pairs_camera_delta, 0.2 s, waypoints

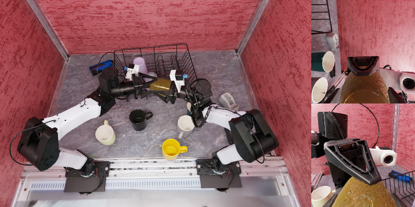R 7 -75 753, -97 -25 2, 23 -82 52, 65. L -9 -83 755, 95 -19 23, 11 -49 -87, 60. Camera 889, -2 -50 -87

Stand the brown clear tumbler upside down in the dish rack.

R: position x=+0 y=+0 z=-1 rotation rx=+0.3 ry=+0.0 rz=+0.1 grip=+29 | L: position x=-2 y=-1 z=-2 rotation rx=+0.1 ry=+0.1 rz=-0.8 grip=-40
